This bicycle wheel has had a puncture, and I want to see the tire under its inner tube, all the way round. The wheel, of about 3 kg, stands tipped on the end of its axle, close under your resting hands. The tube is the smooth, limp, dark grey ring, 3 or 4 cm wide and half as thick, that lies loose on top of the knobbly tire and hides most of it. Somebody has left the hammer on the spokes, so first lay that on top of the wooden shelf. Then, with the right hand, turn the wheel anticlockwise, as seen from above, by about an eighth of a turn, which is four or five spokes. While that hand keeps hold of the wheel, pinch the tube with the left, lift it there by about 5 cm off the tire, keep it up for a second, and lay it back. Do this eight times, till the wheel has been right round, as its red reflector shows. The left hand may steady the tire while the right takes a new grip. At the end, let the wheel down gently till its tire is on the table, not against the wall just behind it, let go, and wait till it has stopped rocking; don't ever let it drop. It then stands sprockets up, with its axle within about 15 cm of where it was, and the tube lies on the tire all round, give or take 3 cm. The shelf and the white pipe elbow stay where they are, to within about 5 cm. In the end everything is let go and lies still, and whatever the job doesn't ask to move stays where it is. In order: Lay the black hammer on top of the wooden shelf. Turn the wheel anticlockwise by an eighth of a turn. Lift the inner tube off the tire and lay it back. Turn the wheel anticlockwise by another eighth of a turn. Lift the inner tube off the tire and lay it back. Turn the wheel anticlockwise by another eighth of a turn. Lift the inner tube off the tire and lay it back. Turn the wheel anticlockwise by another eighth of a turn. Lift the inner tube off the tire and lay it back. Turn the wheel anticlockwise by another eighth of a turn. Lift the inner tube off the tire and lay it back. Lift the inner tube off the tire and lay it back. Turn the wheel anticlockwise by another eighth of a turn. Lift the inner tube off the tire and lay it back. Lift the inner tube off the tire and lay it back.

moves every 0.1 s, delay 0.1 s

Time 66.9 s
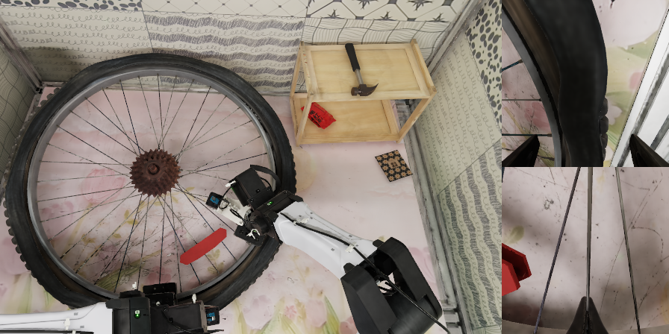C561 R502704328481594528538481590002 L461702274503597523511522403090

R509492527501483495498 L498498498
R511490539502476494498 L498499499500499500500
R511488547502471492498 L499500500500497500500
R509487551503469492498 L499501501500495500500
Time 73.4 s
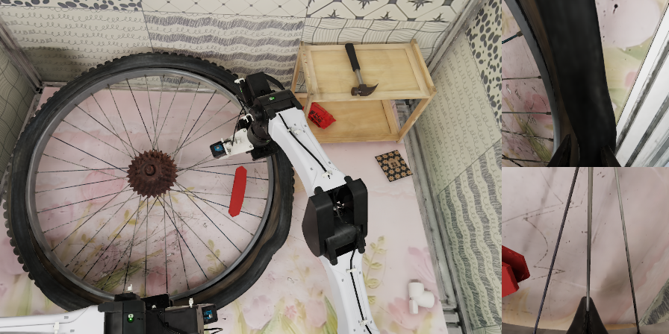C561 R503693373482596520462474589002 L461699273504597523519522404027

L492516503499500504500
L492516503499500504500
L491515502499499505500
L491513502499499505500
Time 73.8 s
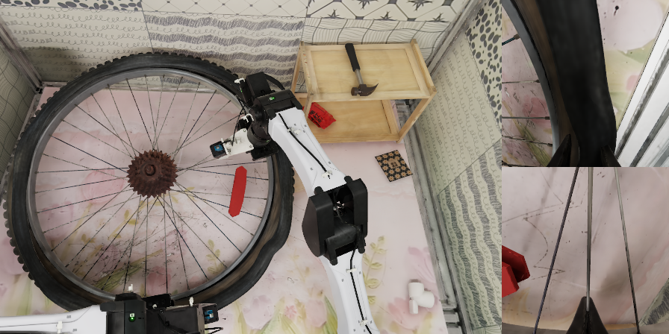C561 R503693373482596520462474589002 L461701273505597523519522404027

L491513501499499505500
L490512501499499505500
L490512501499499505500
L491509501499500504500
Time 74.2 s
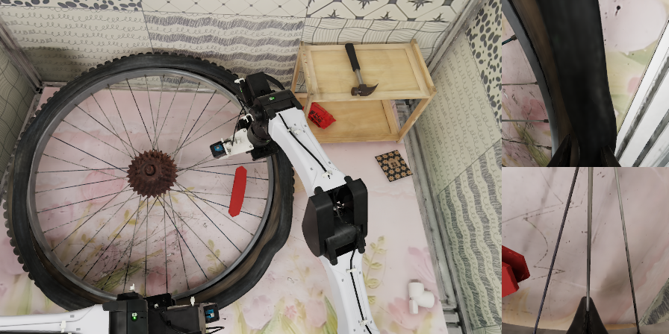C561 R503693373482596520462474589002 L462702274505597523519522404027

L492506500499500504500
L492503499499501503500
L493503499499500503500
L493503499500500503500
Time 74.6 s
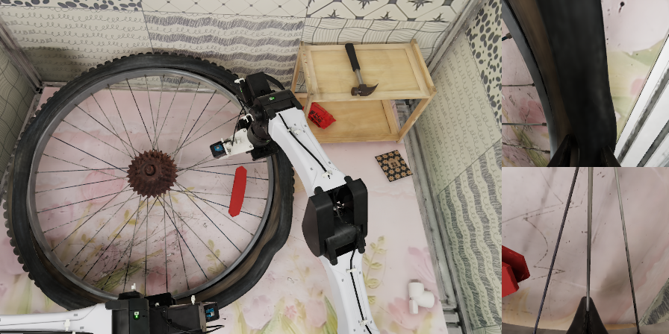C561 R503693373482596520462474589002 L461703274504597523519521404027

L493503499500500503500
L493503499500500503500
L493503499500500503500
L493503499500500503500
L493502499500500503500
L493502499500500503500
L493503499500500503500
L493502499500500503500
R500498499500500500530 L497502499500500502500
R500496499500500500530 L500501500500500500500
R499482497502504502519
R497467498504508505500
R496452492504515506500
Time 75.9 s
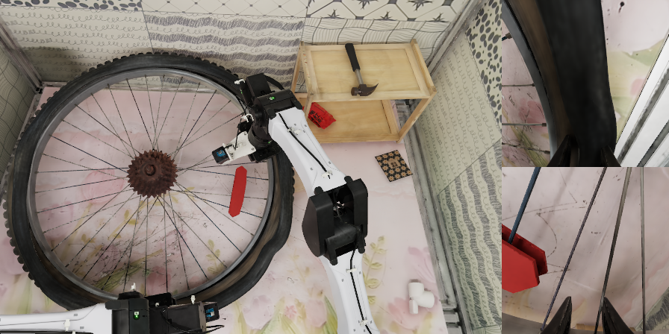C561 R504693371483597517453477585031 L461703274504597523519521404027

R495439486504521507500
R495440472500533508500
R498450461496544509500
R500473444494552511500
